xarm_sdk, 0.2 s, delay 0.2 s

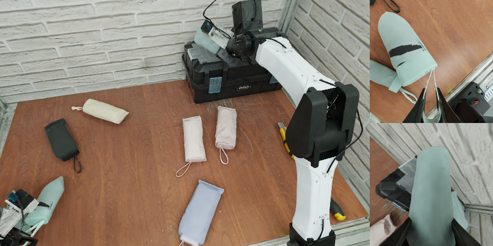R 596 -280 249, 80 -3 -60, 44 -65 62, 51. L 161 330 100, 23 -34 -91, -63 -76 13, 20. Camera -41 -1 701, 61 -13 -78, -21 -98 0
right.set_servo_cartesian([596.3, -279.8, 248.9, 134.3, -30.3, 61.6])
right.set_gripper_position(458)
left.set_servo_cartesian([161.3, 329.6, 99.8, 172.1, -22.9, -36.5])
left.set_gripper_position(184)

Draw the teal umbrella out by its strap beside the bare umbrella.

right.set_servo_cartesian([638.3, -292.5, 238.8, 131.8, -28.7, 60.5])
right.set_gripper_position(102)
left.set_servo_cartesian([158.8, 335.1, 37.8, 175.8, -27.6, -38.0])
left.set_gripper_position(0)
